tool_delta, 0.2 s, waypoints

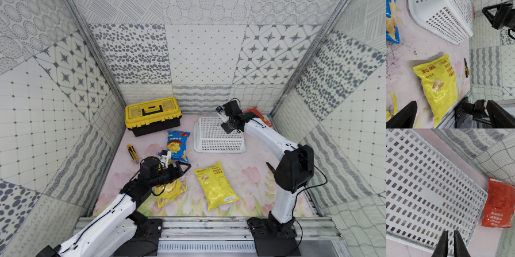R 211 619 529, 7 80 60, 77 -43 47, 7. L -44 638 261, 78 44 45, 50 -87 -2, 91. Camera 799, 0 78 63, 100 0 0

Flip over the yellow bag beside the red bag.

R474481489516494497499 L479494510507498489501
